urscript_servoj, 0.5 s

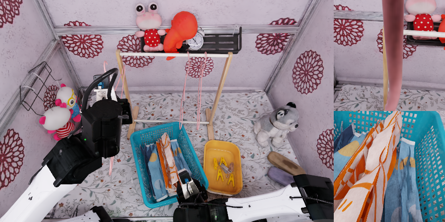R joints 91 84 43 -20 60 47, 138 -6 145, 87 27 -42, 36 -92 15, 40. L joints -47 61 88 -43 -51 -12, 264 208 484, 98 10 -15, 9 -100 -1, 4. Camera -130 61 886, 64 -1 -77, -2 -100 -1
servoj([1.5815, 1.4683, 0.7572, -0.3404, 1.0401, 0.8271]) # right
rq_move(146) # right
servoj([-0.8147, 1.0602, 1.5273, -0.7423, -0.8963, -0.2097]) # left
rq_move(244) # left

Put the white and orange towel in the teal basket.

servoj([1.6693, 1.3836, 0.8467, -0.6613, 1.1168, 1.0064]) # right
rq_move(144) # right
servoj([-0.5884, 1.0586, 1.3848, -0.6248, -0.5200, -0.2077]) # left
rq_move(255) # left
